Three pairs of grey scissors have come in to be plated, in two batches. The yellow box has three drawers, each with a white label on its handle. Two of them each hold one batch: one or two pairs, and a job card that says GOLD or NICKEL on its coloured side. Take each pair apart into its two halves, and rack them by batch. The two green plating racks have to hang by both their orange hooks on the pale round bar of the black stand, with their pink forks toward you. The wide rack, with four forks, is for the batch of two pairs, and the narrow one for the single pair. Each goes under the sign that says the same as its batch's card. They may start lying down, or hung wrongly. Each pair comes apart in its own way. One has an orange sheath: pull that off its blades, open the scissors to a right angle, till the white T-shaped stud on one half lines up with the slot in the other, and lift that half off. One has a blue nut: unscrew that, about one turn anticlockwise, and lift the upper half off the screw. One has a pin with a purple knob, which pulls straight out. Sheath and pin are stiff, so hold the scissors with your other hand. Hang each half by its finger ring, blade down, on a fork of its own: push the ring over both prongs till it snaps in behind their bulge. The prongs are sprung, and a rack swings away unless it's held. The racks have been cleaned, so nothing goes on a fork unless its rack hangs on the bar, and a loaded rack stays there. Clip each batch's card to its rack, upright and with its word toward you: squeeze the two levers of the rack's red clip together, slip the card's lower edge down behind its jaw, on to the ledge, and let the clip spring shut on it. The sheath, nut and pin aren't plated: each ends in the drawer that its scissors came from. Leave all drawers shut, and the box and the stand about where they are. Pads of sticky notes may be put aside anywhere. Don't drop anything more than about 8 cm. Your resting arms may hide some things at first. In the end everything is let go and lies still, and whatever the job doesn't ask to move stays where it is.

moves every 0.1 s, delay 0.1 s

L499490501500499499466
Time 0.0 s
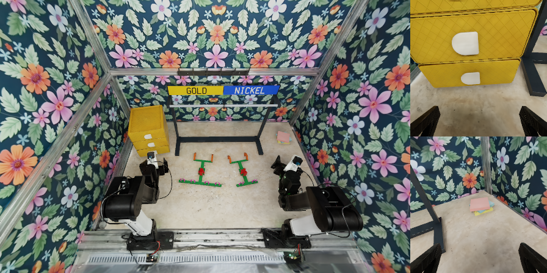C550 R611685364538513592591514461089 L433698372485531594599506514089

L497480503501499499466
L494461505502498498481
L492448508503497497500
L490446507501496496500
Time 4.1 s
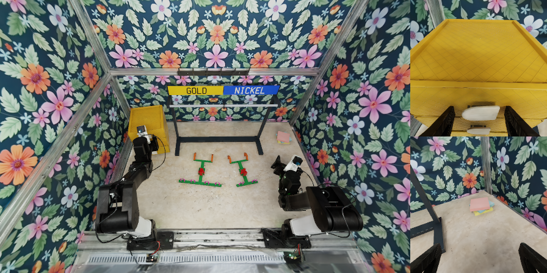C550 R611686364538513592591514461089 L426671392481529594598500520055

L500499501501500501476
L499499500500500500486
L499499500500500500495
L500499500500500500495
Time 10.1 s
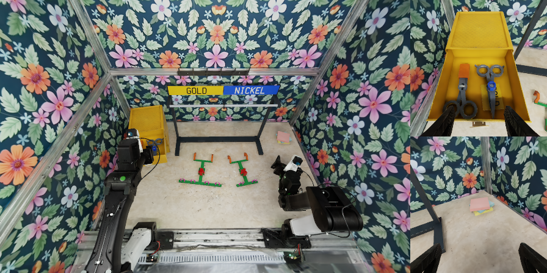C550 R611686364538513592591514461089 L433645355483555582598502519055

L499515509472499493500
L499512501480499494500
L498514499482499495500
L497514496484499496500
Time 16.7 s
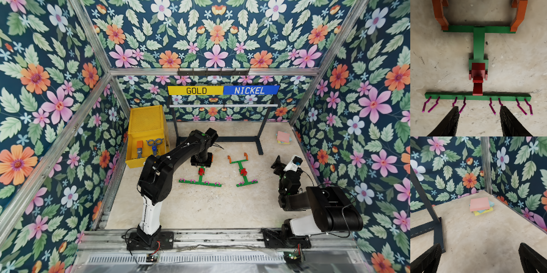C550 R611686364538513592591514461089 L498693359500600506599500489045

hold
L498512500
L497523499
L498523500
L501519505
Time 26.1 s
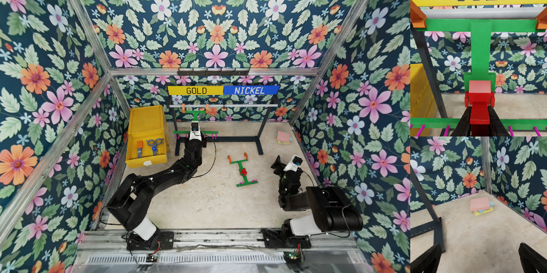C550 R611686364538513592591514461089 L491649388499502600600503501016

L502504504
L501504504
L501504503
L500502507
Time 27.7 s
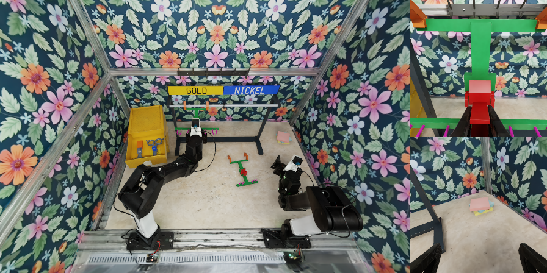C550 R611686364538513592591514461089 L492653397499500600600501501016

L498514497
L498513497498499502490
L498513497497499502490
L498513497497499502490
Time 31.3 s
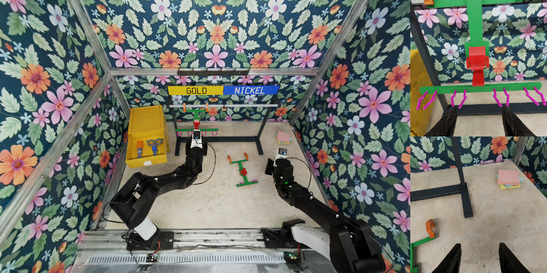C550 R592686364517548586598501480044 L492661384500507600600506500050

R469519486471490499500 L498483497505499496500
R470518485471490499500 L498483498505500496500
R470515485471490499500 L499483498505500496500
R470513484472490500500 L499483498505500496500
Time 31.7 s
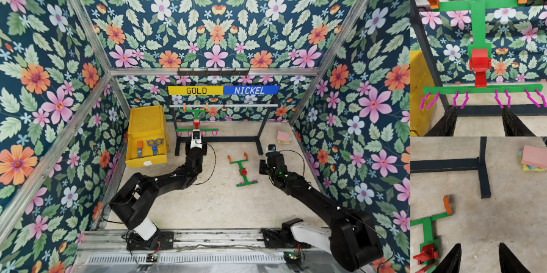C550 R582689362508569572600496492044 L491660384499506600600506501050

R470512484472489500500 L499486498504500496500
R470512482472489500500 L500491499503500498500
R471511482473490499500 L501497500
R480508484479493499500
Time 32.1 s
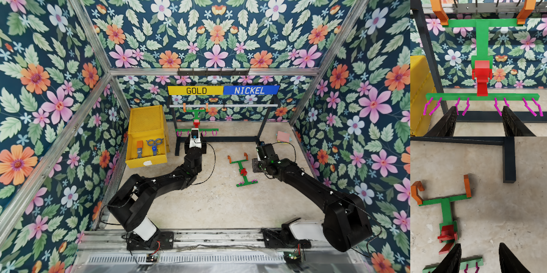C550 R572691361501584554600496505044 L491656383498501600600502502050

R483507484482494499500 L501502500
R487506485483495499500 L501503500
R485504487485494499500 L501503500
R486503489486495500500 L501503500
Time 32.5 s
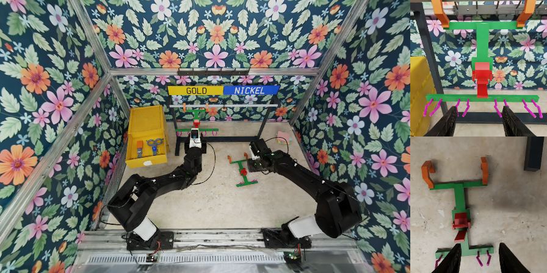C550 R566693359498592540599497512044 L491655383498501600600502502050

R490503489489496499500 L501503500
R492502491490496499500 L501503500
R492502491491496499500 L501503500
R490501492490495499500 L500503501
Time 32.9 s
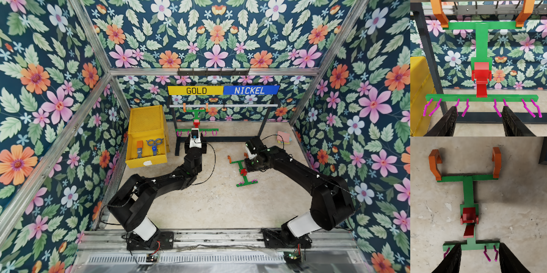C550 R563694358497595531599498516044 L491655383499501600600502501050

R489501492490495499500 L500503501
R492501492492496499500 L500503501
R496501492494497499500 L500503501
R499501492495497499500 L500503501
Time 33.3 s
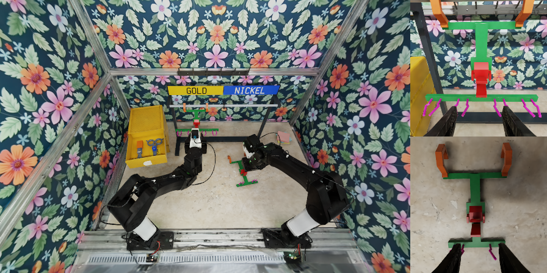C550 R560694357496596526598499518044 L491655383499501600600502501050

R499500494496498499500 L500503501
R499500495497498499500 L500503501
R499500496497498498500
R499500497498498499500
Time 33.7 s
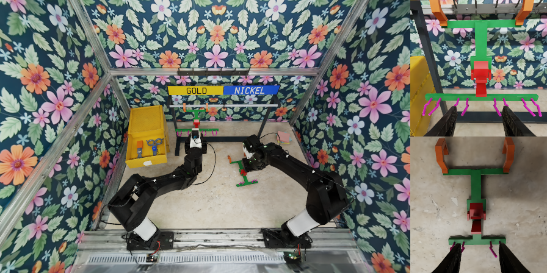C550 R560694356496597524598500519044 L491656383499501600600502501050

R499500498
hold
hold
hold
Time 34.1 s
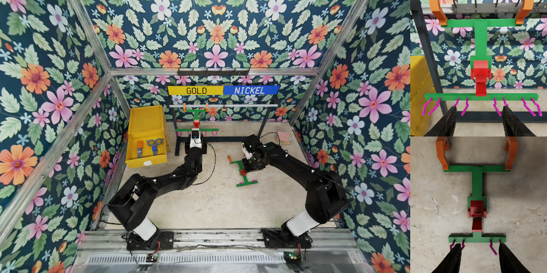C550 R560694356496597522598499520044 L491656383499501600600502501050

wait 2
R498512503
R496522505500500502500
R496523505
R497527503
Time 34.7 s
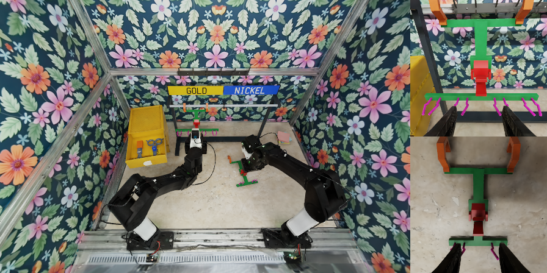C550 R559696356496597523598499520044 L491656383499501600600503501050

R498524504
R499523504
R500518502
R501516502
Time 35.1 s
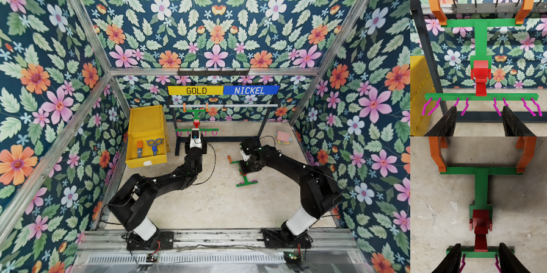C550 R558703358495597522598501521044 L491656383499501600600503501050

R501514502
R501516501
R502517500
R503516500
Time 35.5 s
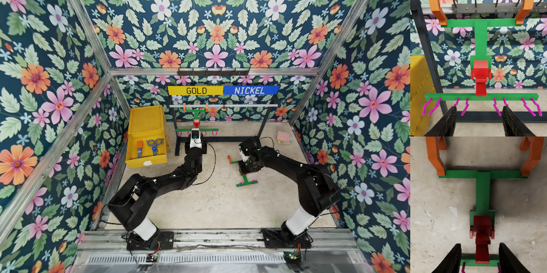C550 R557705359494597523598501521044 L491656383499501600600503501050

R503516500
R503513499
R503511498
R504508497
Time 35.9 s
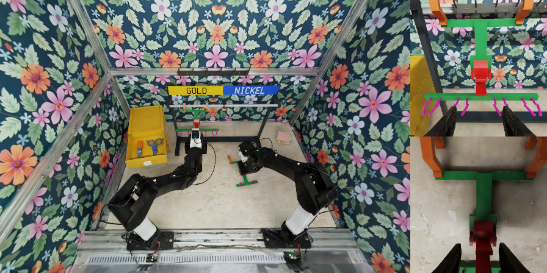C550 R557708359494597523598501521044 L491656383499501600600503501050

R504507497
R504508496
R504508496
R504506497
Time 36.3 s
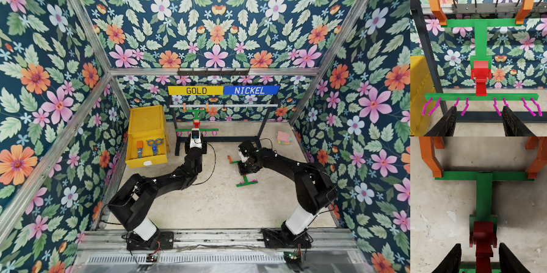C550 R557708360494597523598501521044 L491656383499501600600503501050

R502503499
hold
hold
R501501500500500500463
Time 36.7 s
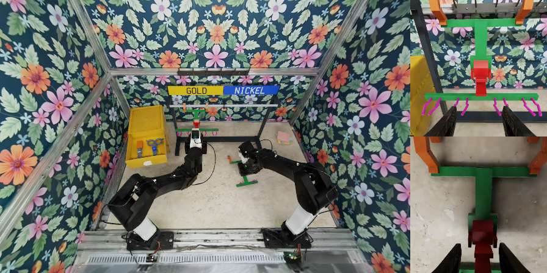C550 R557710359494597522598501521044 L491656383499501600600503501050

R501501500500500500463
R501501500500500500481
R500501499500500500493
R500501499500500500492
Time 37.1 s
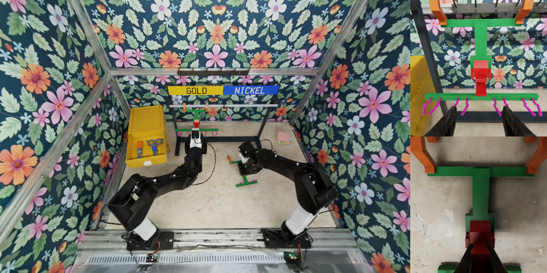C550 R558710359495597523598501521016 L491656383499501600600503501050

R500501499500500500492
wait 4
R500487498
R501474497
R502459495504500500490
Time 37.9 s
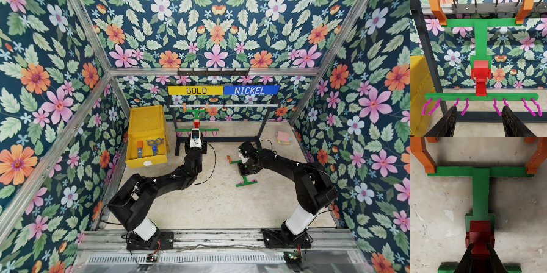C550 R558710359495597522598501521016 L491656383499501600600503501050

R502445496508501501490
R499443504517502503490
R497449512524503504490
R497458516527504503490
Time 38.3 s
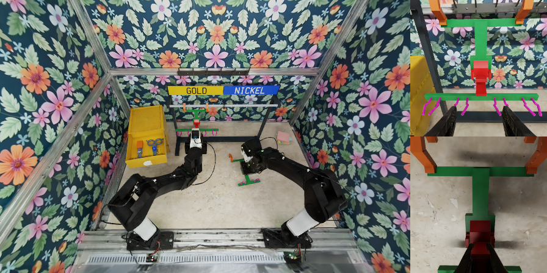C550 R558699356493596527598501521016 L491656383499501600600503501050

R498466517529505502490
R498465521531506503490
R497460525533506504490
R496454528535507506490
